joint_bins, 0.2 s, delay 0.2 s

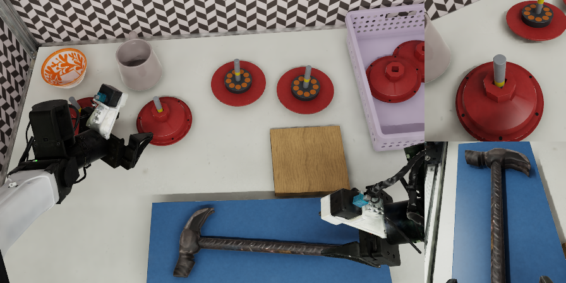R joints 17 64 50 -52 -50 -60, 185 -113 189, 1 80 -59, 100 -3 -2, 54. L joints 4 90 46 4 30 23, 412 253 114, 69 -45 -56, -54 -84 1, 90. Camera -3 -6 847, 46 11 -88, 6 -99 -10

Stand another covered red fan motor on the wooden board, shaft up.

128 128 128 128 128 128 147 122 146 136 139 124 124 243
